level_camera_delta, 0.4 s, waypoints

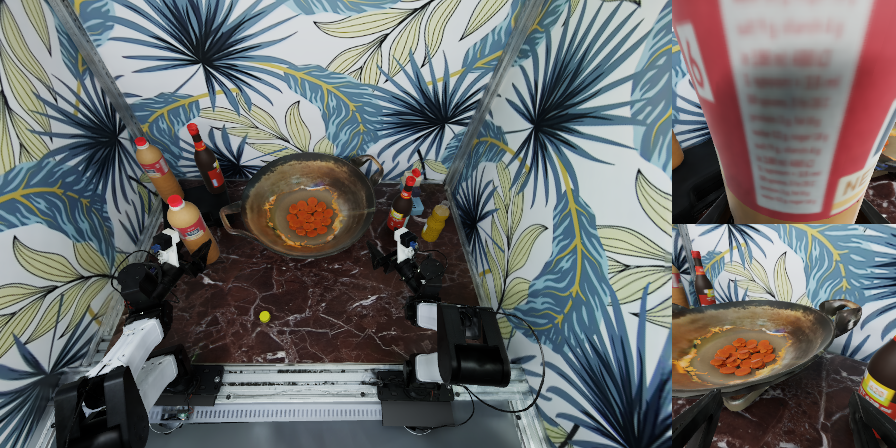R 162 711 474, -51 -2 86, 86 0 51, 92. L -352 688 443, 36 0 93, 93 2 -36, 67. Camera 902, 3 81 59, 100 -4 0

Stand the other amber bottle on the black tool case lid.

R600553595495548499501 L428501625497446498459
